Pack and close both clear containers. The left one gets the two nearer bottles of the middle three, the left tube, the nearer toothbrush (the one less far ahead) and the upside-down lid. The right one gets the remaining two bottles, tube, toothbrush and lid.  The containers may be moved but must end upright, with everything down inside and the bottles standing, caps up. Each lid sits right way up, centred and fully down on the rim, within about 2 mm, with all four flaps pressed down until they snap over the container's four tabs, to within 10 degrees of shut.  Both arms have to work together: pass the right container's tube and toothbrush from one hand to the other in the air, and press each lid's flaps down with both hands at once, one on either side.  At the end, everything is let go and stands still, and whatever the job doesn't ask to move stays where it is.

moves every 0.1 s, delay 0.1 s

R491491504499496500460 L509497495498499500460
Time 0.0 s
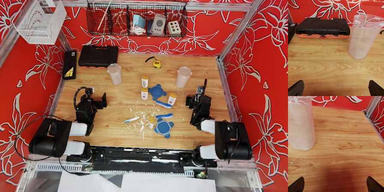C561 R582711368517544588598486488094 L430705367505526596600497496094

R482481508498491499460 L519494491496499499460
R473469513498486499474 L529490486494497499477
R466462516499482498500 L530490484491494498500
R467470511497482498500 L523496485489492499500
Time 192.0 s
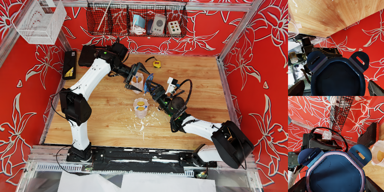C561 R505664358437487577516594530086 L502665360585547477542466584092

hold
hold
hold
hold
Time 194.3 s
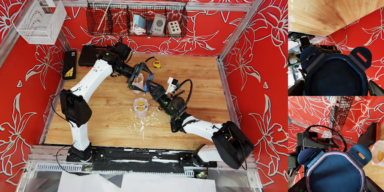C561 R505664358437487577516594530086 L506663358585547477542465584092

L499502499
L499502499
L499501498
hold
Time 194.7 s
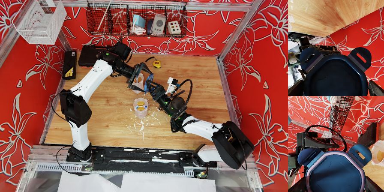C561 R505664358437487577516594530086 L506664358585548478541465584092

hold
hold
hold
hold
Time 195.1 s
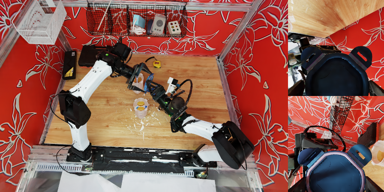C561 R505664358437487577516594530086 L506663358585548479541465584092

hold
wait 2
L500501500499501500485
L500501500499501500485
L500501500499501500491
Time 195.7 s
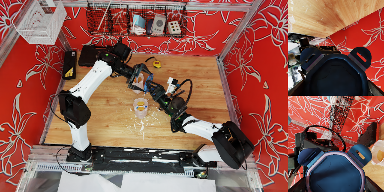C561 R505664358437487577516594530086 L506663358585549479541465584086

L500501500499501500492
L500500500499501500492
hold
hold
hold
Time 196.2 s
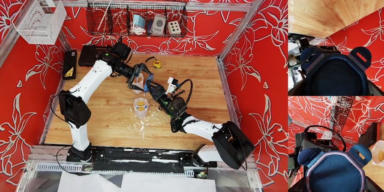C561 R505663358437486577516594530086 L506663358585549479541464584086

L500502500
L501502499
L501502499
L501502499
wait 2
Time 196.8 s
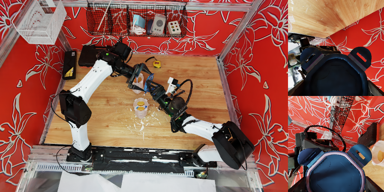C561 R505664358437486577516594530086 L506663358585549479542465584086

hold
hold
hold
R499500500501500500514
R499500500500500500509
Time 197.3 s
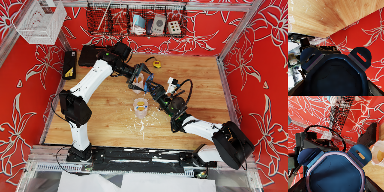C561 R505664358438487577516594530086 L506663358585549478542465584086

R499500500500500500507
L500502502
L499502503
L499502503
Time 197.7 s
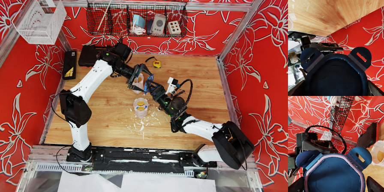C561 R505664358438487577516594530093 L506663357585548477542465584086

R503501495 L493502506
R508502490 L486502509502499502490
R512503486500500498500 L480502511508501506490
R515501483501499497500 L476501515515503510490
R514506491501498491500 L477499514521505513490
R512518500501496484500 L479501510523506516490
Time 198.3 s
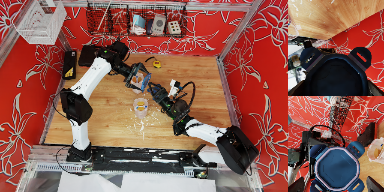C561 R508664354437487577517594530093 L502664360583552479545462581086

R510533510499495478500 L481505508523506517490
R508542514498493475500 L482507509523506518490
R505546516499492474500 L485508510523506519490
R503546518499491474500 L486507511524506519490
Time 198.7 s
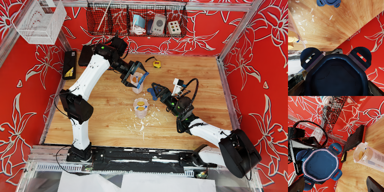C561 R514672359436499576534589530093 L497664363574566487555452568086

R499530511500491482500 L490506508518504515490
R499525512501491482500 L490505509519504515490
R500525514502491481500 L489502511521504516490
R502531519501491478500 L488500513524505518490
